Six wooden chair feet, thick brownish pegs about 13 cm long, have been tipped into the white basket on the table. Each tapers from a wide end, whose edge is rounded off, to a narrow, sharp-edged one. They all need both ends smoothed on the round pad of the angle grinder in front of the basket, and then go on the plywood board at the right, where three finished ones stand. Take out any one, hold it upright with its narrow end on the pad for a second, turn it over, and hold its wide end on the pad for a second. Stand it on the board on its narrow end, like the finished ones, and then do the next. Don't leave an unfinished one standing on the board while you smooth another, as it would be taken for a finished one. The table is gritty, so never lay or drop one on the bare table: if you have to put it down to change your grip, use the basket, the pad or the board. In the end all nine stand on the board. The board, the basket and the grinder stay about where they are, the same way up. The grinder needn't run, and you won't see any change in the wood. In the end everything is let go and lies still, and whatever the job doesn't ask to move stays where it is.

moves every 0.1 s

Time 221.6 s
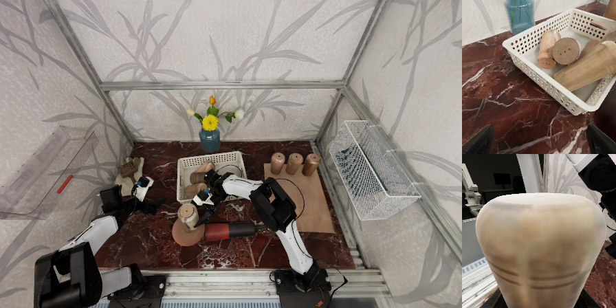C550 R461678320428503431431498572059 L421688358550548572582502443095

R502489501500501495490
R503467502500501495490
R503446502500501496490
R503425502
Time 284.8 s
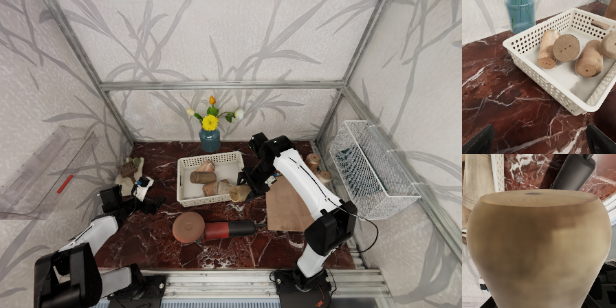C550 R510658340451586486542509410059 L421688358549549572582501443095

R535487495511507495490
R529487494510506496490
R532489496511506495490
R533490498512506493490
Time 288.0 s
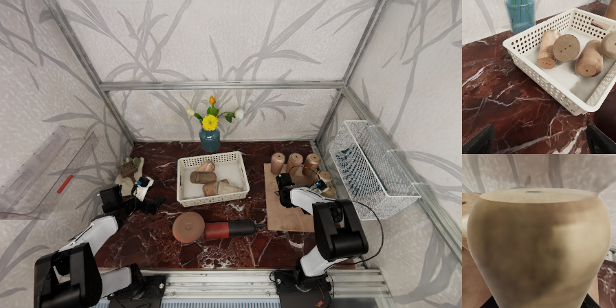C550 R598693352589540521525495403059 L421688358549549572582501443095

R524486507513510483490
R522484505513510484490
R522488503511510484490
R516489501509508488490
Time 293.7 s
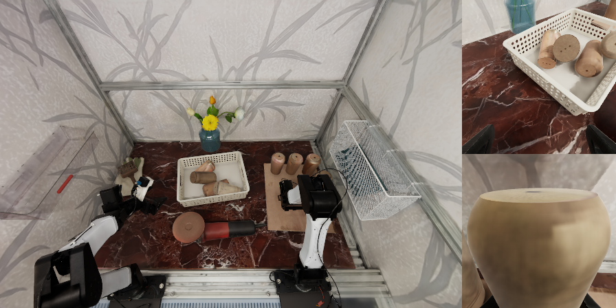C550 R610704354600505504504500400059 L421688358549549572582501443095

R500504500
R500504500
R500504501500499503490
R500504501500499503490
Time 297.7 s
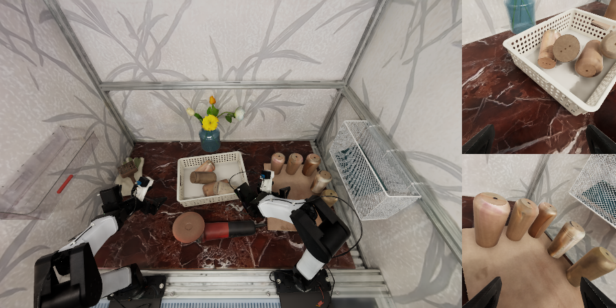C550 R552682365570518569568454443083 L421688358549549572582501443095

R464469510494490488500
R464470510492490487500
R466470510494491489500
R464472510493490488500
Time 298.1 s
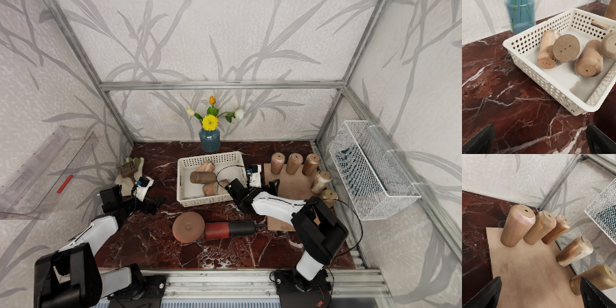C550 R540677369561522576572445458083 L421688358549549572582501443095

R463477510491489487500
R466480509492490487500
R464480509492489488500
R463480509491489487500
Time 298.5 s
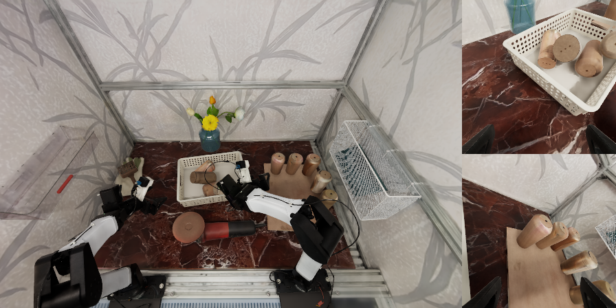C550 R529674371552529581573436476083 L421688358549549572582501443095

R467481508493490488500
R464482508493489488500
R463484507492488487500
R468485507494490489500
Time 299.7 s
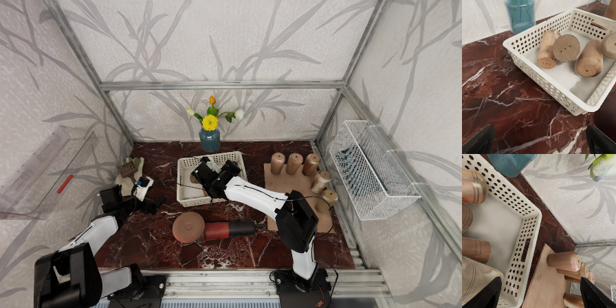C550 R496671376522552583560426531083 L421688358549549572582501443095

R470497503496489491500
R467500502495487491500
R466504499494485491500
R459508500492482491500
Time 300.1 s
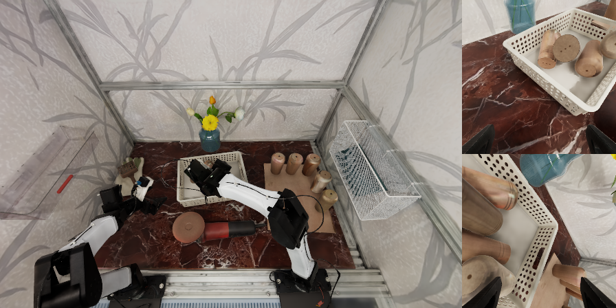C550 R485673375512560579550428548083 L421688358549549572582501443095

R456512498492480492500
R457516497491478492500
R457517496491478492500
R459516498492479494500
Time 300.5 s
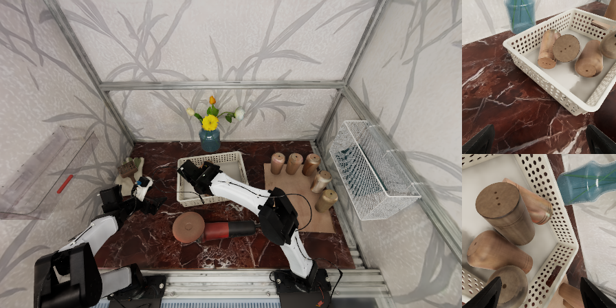C550 R473680373498571570533434568083 L421688358549549572582501443095

R462514499493481495500
R469512499495483495500
R476511502498487496500
R482510505500491497500
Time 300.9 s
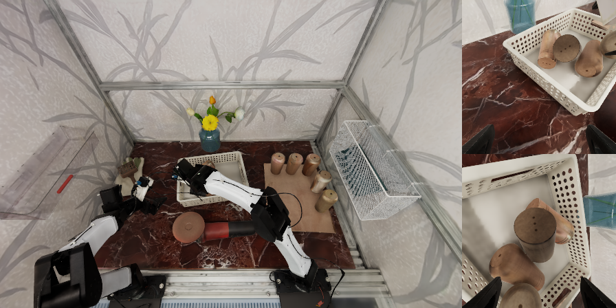C550 R465685371488579561519442579083 L421688358549549572582501443095

R486508508501494497500
R488505510503496498500
R490503509504497498500
R492503510504498498500
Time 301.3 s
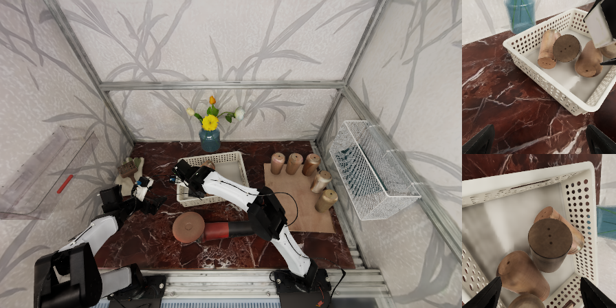C550 R461689371484581556513445583083 L421688358549549572582501443095

R492503512504499498500
R492503513504499498500
R495502512505500498500
R498500511505501498500
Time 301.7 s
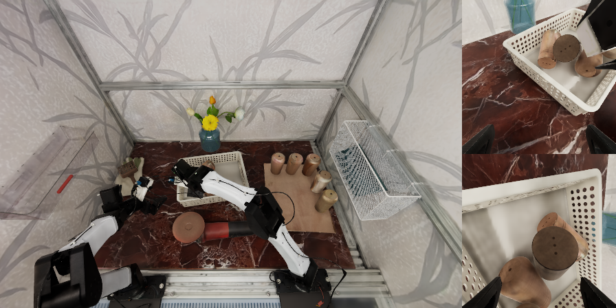C550 R459691371482582554511447584083 L421688358549549572582501443095

R499498510506501498500
R499497511506502498500
R500497511507502498500
R500497511507503498500
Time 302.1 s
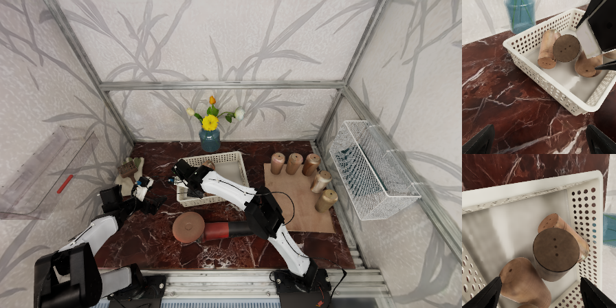C550 R459691371482582554510447584083 L421688358549549572582501443095

R500497511507503498500
R500497509506502499500
R500496506504502500500
R500496503
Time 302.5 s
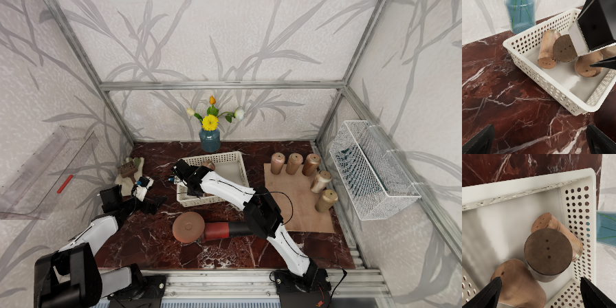C550 R459691374484580558511443582083 L421688358549549572582501443095

R500498501
hold
hold
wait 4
R499507509501500501500
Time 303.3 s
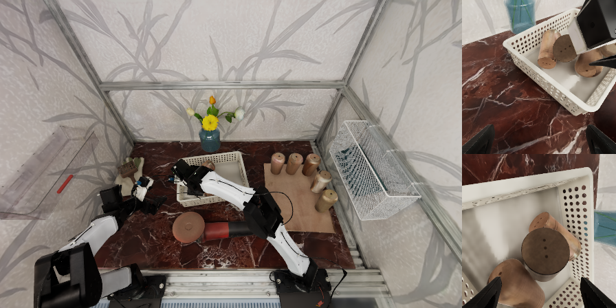C550 R459690374484579559511442581083 L421688358549549572582501443095

R498513517
R498515519502500501500
R500520518
R501519515
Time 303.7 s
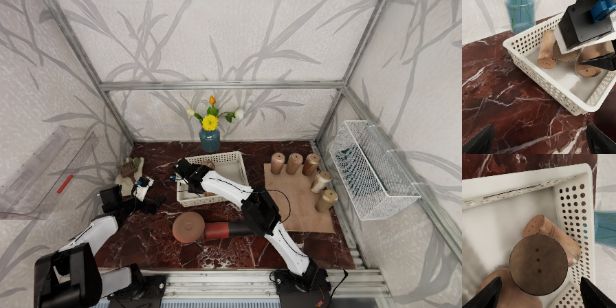C550 R459694379484578561513441580083 L421688358549549572582501443095

R500517512
R500517509
R501517507
R501516505499498499500
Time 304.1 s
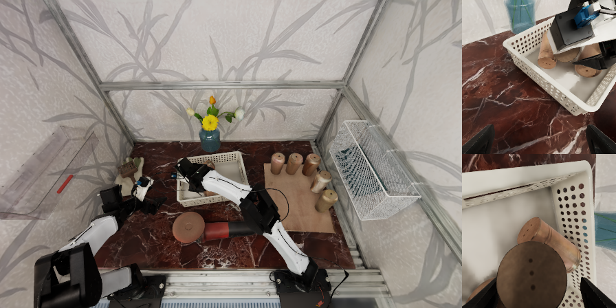C550 R459696383483577562514440579083 L421688358549549572582501443095

R501517505498498498500
R502518504498498498500
R503520505498498498500
R502515504
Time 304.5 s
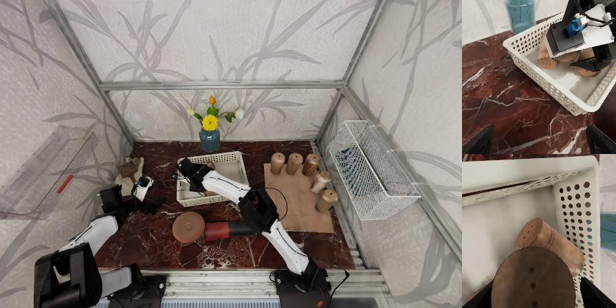C550 R459699384483577562514440579083 L421688358549549572582501443095

R501511503
R502512500498498498500
R502512499498498498500
R502512499498498498500
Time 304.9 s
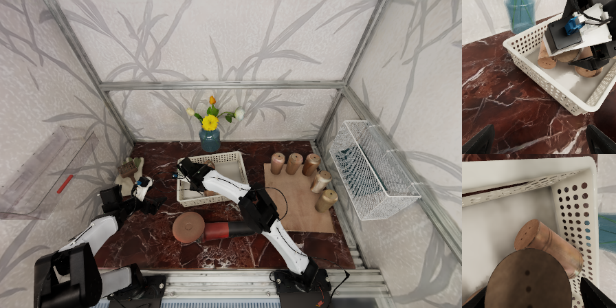C550 R459699385483577562513440579083 L421688358549549572582501443095

R502511499498498498500
R503511498498499498500
R503510498
R502506499
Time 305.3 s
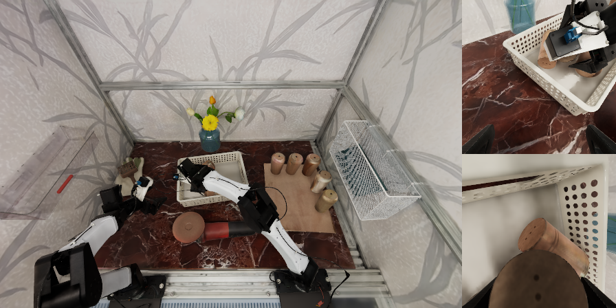C550 R459701384483578560512441580083 L421688358549549572582501443095

hold
hold
hold
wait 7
R500499500500500500460
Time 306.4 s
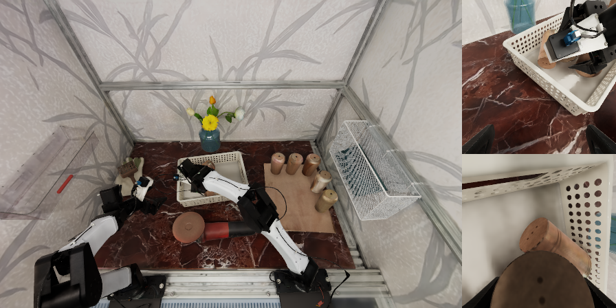C550 R459702384484578560511441580074 L421688358549549572582501443095

R500499500500500500460
R500499500500500500460
R500499500500500500460
R496485505500500500460
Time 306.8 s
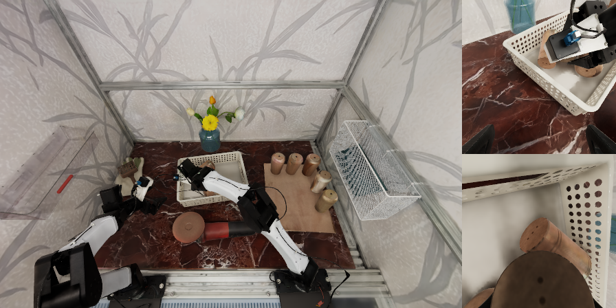C550 R459702384484578560511441580061 L421688358549549572582501443095

R493471509500501500460
R493468510
R494454509504500502490
R498443507506500502490
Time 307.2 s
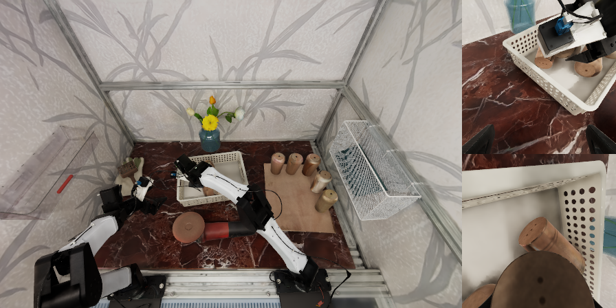C550 R457697385485581557510444582061 L421688358549549572582501443095

R500439506507499502490
R503440503510496500490
R508447497511492497490
R511447494512490496490
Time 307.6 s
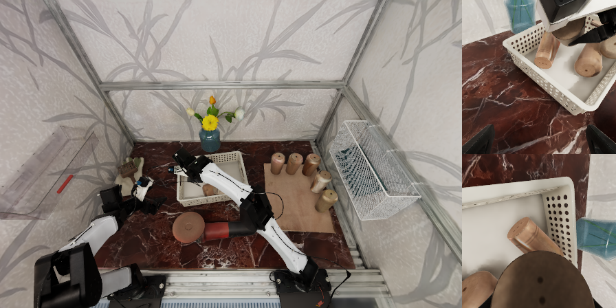C550 R458689385484580558504442581061 L421688358549549572582501443095

R511430491516486502490
R503423498518489508490
R497428503516493510490
R495427503517491512490
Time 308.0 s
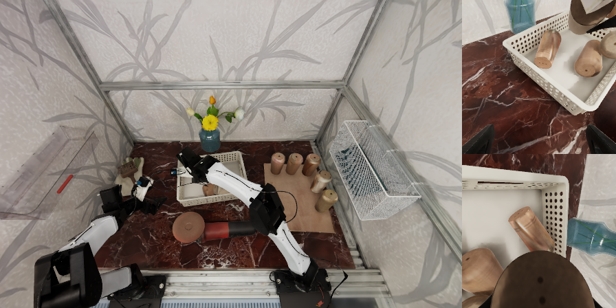C550 R462680382479576561495437577061 L421688358549549572582501443095

R503437494517486511490 L509492503493501496500
R512438484518482511490 L518483506486502492500
R513430482521479514490 L525474509479501489500
R501428494521484517490 L518484505482500491500
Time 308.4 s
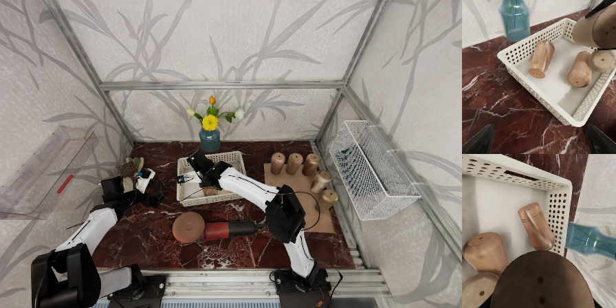C550 R469676375469573561483433572061 L426679362554550567580494440095

R497430494522482518490 L518493500476498489500
R498438491523480518490 L521496498471498489500
R505447482524477516490 L528486503468498488500
R507444481526477516490 L531478505469498488500
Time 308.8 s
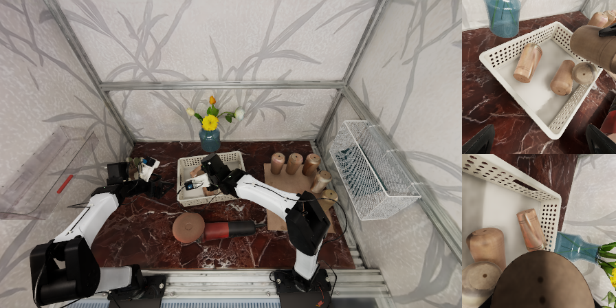C550 R474673369453564560477425562061 L434672365561557556577474443095

R503436484529477518490 L530480502467496488500
R495435492526482518490 L520493497473496492500
R494436492527482517490 L520494496472495492500
R496440490528482517490 L522491497471495492500
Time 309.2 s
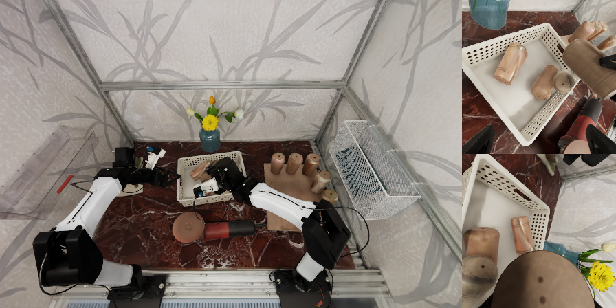C550 R477669365438552559474415546061 L442665367565562543575455452095

R499447489525484515490 L520490500476496494500
R501447488526484514490 L523487501476496494500
R500444489529483515490 L525486498473496493500
R500445489527485515490 L522488499476496494500
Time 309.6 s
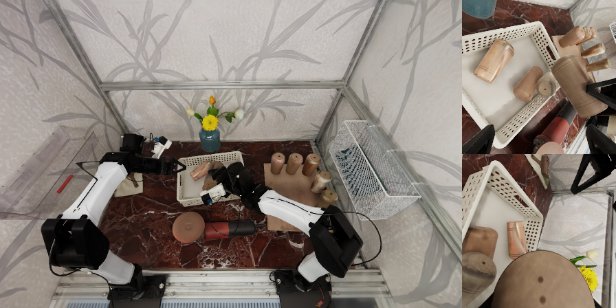C550 R480668362428542556472410532061 L450657370568565533573442463095

R501448488529485515490 L525487498475496494500
R501449487531485515490 L528486496473496493500
R501451488529486514490 L527486497476496493500
R498450491524490513490 L529486496475496492500
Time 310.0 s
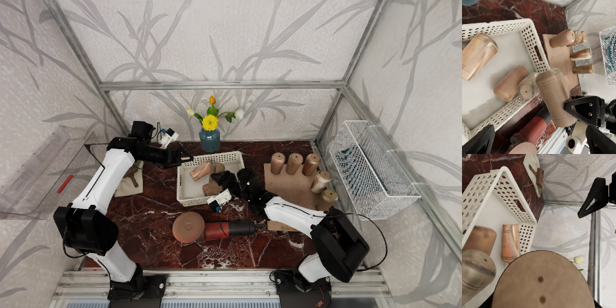C550 R482670360421532552473405517061 L458650372571566524570433475095

R495445495521493513490 L528488493474496493500
R494446496518495512490 L528487496476497493500
R496451496516496511490 L521494494480498495500
R498455496514497510490 L518502493482498496500
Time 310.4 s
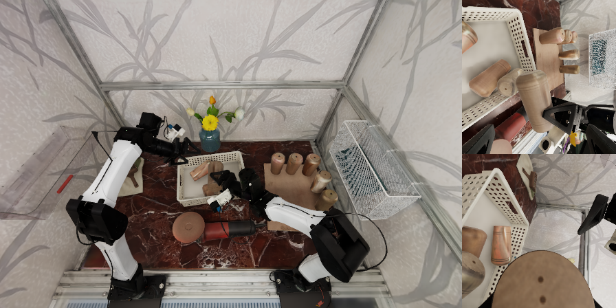C550 R481666359418527551475404511061 L466644373575565516566426488095

R498456496513497509490 L517506494484499497500
R498461497512498508490 L519507496486500497500
R498471499509499507490 L518507497488500497500
R498483501506500504490 L515507497489500497500
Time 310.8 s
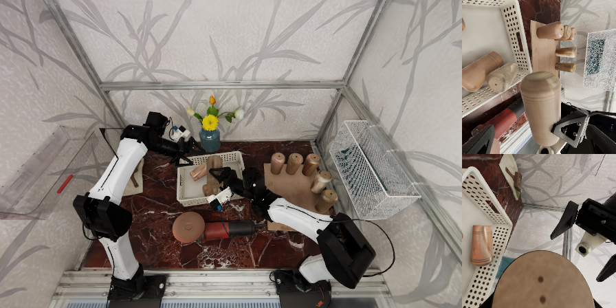C550 R481657359416516551482402501061 L470645372576564510565424495095

R498493501502500502490 L513505498491500498500
R499498501 L512504500492501498500
L512505499492501498500
L512506499491501498500
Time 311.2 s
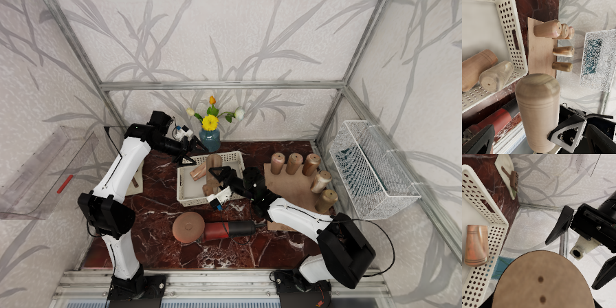C550 R481656359415515551483402499061 L473644373577563508563423498095

L509507497492501499500
L507506498494500499500
L504506497494500500500
L503506498495500500500
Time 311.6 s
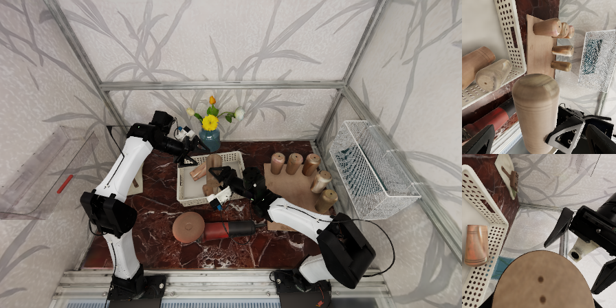C550 R481656359415515551483402499061 L474645373578563507563422500095

L503506498495501500500
L503506498496501500500
L503505498496501500500
L502504498
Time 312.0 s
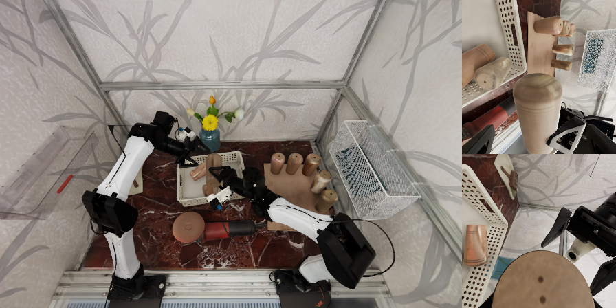C550 R481656359415514551483402499061 L475646372578563504563422502095

L501502499
R500502501
R500503500
R500503500
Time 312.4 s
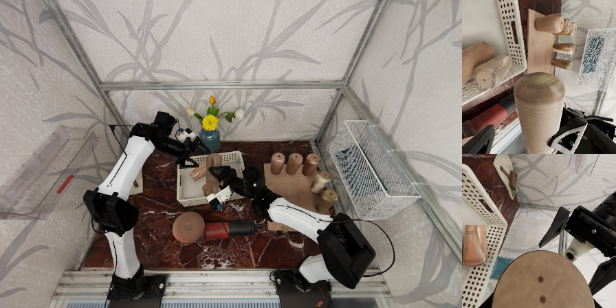C550 R481655359415514551483401499061 L475646372578563503563422502095

R500503500
R500503500
R500503500 L509507500
R500503500 L516513500
R500502501 L520517500
R500503501 L514511500
